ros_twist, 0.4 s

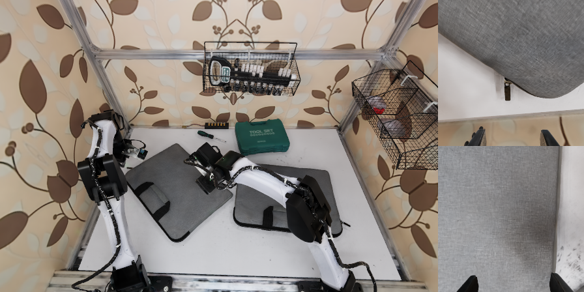R 347 102 105, 31 30 -90, 74 -67 3, 60. L 456 474 88, 1 9 -100, -99 12 0, 44. Camera -100 30 853, 64 4 -76, 3 -100 -2

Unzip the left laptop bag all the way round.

right_twist: {linear: {x: 0.001, y: 0.000, z: 0.000}, angular: {x: 0.00, y: -0.01, z: 0.00}}
right_gripper: {position: 0.060}
left_twist: {linear: {x: 0.001, y: 0.000, z: 0.003}, angular: {x: 0.00, y: -0.01, z: 0.00}}
left_gripper: {position: 0.045}
